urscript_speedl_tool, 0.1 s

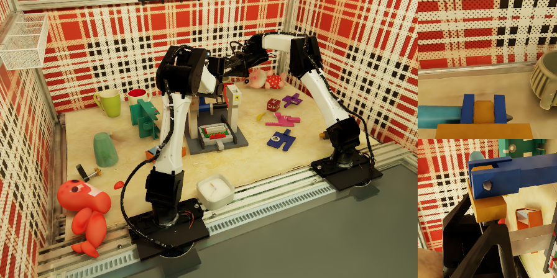R 66 445 1112, -88 21 -43, 22 98 3, 24. L -21 466 1081, -23 26 94, 97 0 24, 63. Camera 640, 0 58 82, 100 0 0

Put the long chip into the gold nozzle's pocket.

speedl(in_tool([0.000, 0.000, 0.000, 0.00, 0.00, 0.00]), a=5) # right
rq_move(189) # right
speedl(in_tool([-0.008, -0.028, 0.000, 0.12, -0.14, 0.10]), a=5) # left
rq_move(193) # left
